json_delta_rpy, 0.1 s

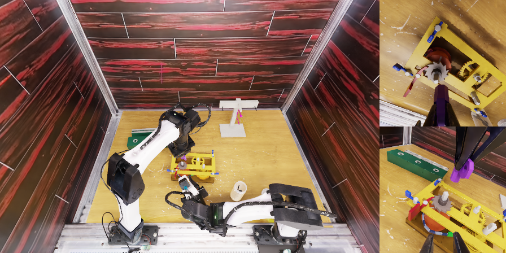R 182 74 138, 91 33 -26, 40 -87 29, 23. L 286 99 185, 5 -2 -100, 53 -85 4, 6. Camera -124 62 885, 63 0 -77, 0 -100 -1

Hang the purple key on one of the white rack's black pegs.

{"right": {"position": {"x": 2.2, "y": -7.7, "z": 4.0}, "rotation": {"roll": 0.2, "pitch": 0.1, "yaw": 0.8}, "grip": 0.28}, "left": {"position": {"x": 0.8, "y": -1.7, "z": 0.8}, "rotation": {"roll": -0.6, "pitch": -0.3, "yaw": -1.1}, "grip": 0.00}}
